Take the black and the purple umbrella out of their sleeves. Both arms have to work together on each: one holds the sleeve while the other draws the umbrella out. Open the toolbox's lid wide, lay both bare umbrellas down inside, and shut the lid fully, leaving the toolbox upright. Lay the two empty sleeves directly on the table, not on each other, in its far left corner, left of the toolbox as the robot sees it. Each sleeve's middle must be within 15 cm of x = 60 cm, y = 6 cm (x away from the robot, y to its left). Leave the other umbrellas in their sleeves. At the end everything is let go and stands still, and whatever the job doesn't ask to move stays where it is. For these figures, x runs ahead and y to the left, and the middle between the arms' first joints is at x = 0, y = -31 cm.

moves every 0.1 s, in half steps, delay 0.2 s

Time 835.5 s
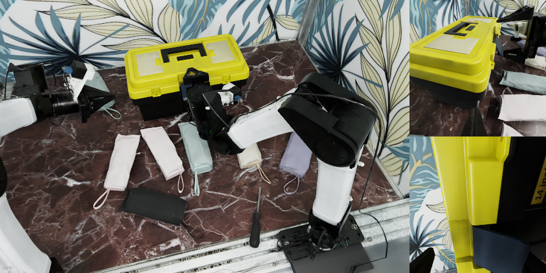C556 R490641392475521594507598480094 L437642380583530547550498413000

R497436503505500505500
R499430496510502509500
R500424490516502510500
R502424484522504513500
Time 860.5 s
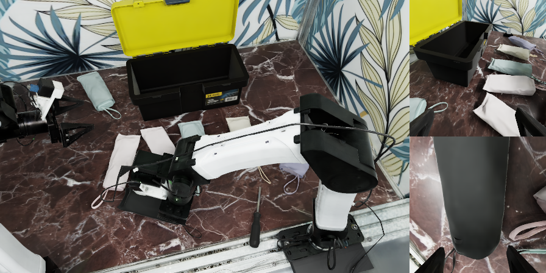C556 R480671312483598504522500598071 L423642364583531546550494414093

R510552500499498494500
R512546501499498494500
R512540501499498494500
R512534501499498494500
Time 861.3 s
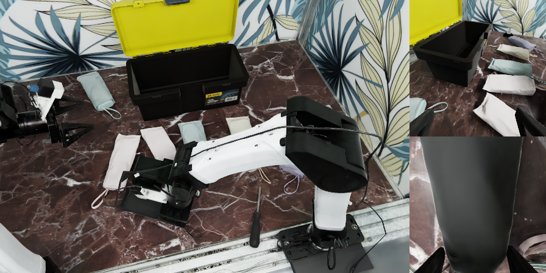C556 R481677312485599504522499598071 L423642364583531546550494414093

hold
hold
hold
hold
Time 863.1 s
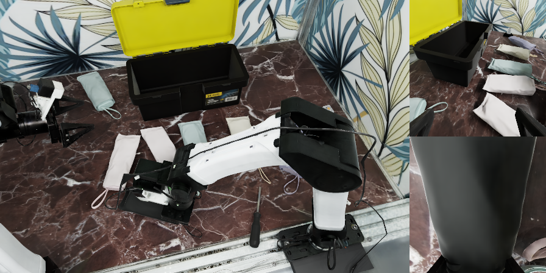C556 R483677311489599503521499598052 L423642364583531546550494414093

R492394525501492513490
R504402544501484513490
R513416550502478511490
R514428563502470511490 L507502489500498502500
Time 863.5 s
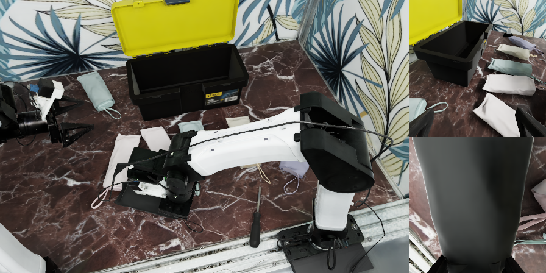C556 R483665314488599503520499598052 L423642364583531546550494414093

R514436565501462515490 L512502476
R513442569499458514490 L516502467499498506500
R512442573500454516490 L524488452500496510500
R507440574500450518490 L528480443503494515500
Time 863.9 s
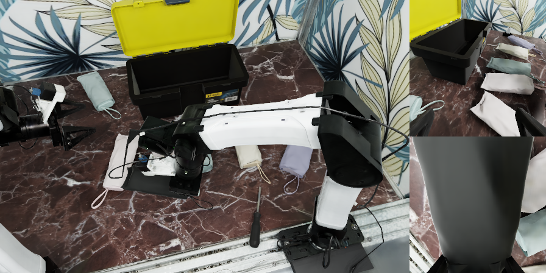C556 R489660325489599501510500600052 L424645360584531545550490414093

R506442569500450518490 L532482434502492517500
R509442568498450516490 L532490432502490519500
R511448566499448514490 L532496432500490518500
R511454566497448512490 L533500430497488520500
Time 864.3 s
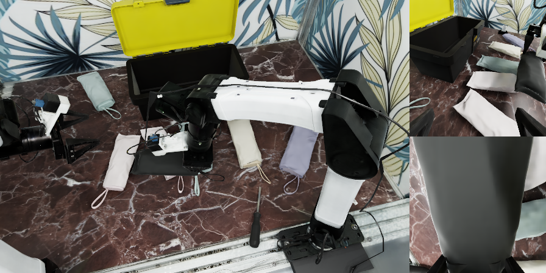C556 R493654339485599499493500600052 L430642349582535546552492415093

R516464563494448509490 L536500433497490520500
R517468559492450506490 L538502433497490520500
R516466555492452506490 L539504437498490518500
R511470540494458509490 L543510467498496516500
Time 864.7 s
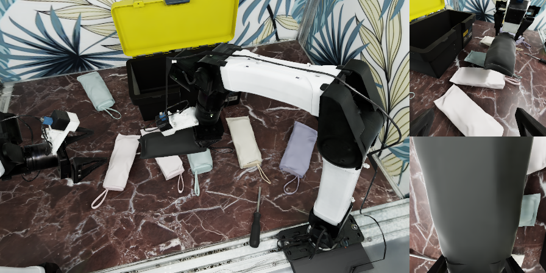C556 R497649352484599497474499597052 L438642337578541547553494416093

R507474522492466508490 L544512498499500512500
R503480507492472508490 L539512519500502510500
R498482501492478508490 L528514521500500508500
R496482501492482508490 L520510521501498506500
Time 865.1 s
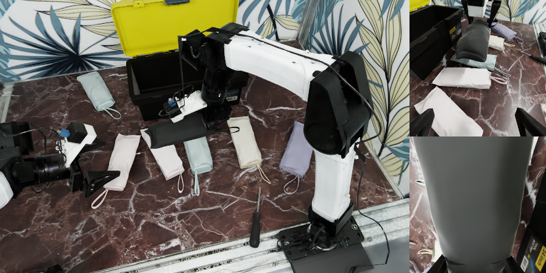C556 R500647360484599495460499592052 L447642332578545543550496413093

R492484498492486508490 L508508518503496507500
R491486496492490508490 L506504518503496507500
R490488491494494509490 L506502518505496505500
R490488489494496509490 L510502519505498505500
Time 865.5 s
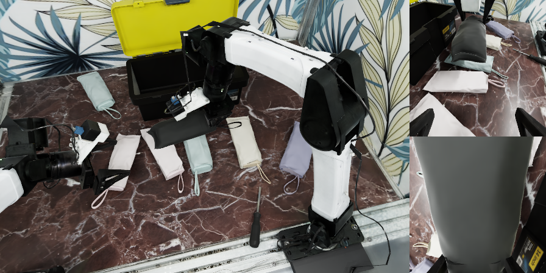C556 R501646362485599493455499589052 L451644333579546540548494412093

R490488491494496509490 L510500521507498506500
R490488491494496509490 L509500523507498506500
R489488493494496507490 L507498522507498506500
R493490496497498505490 L501494521507496506500
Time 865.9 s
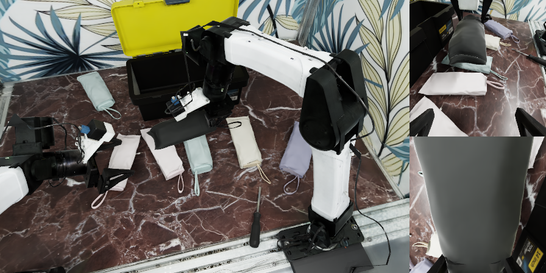C556 R500646361484598492454500589052 L453645333580546538546494411093

R494494499 L497492520509496506500
L493488521509496506500
L493488519509496506500
L493488519509496506500
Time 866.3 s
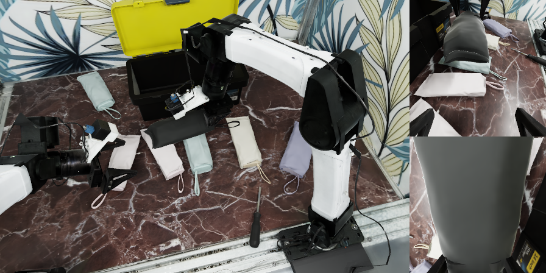C556 R499644360481598490453500588052 L454646334580547537545493411093

L494490515509494506500
L495490513507496504500
L498490510507496504500
L499490506506498501500
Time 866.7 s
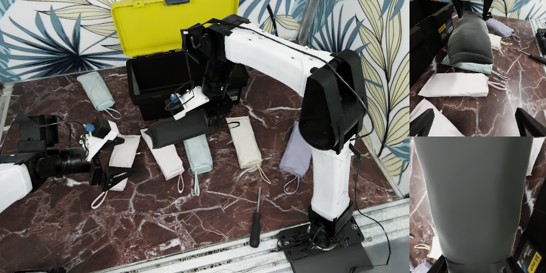C556 R499645360481598490453500588052 L454646335579548539546495412093

L499492504
L500494502
hold
hold
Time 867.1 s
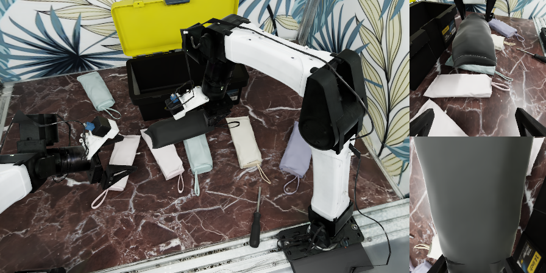C556 R499645360481598490453500588052 L453645336578548541547498412093

hold
L510496509
L521494517
L533492526
L535494533
